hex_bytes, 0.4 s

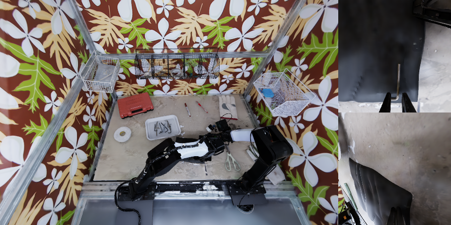R 215 876 406, -68 73 8, 72 68 -9, 0. L 177 856 305, 1 98 19, 99 1 -11, 15. Camera 892, -1 79 61, 100 2 0

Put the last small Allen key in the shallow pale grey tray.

800800800800800800FFF7DD7F48968457D880CD53
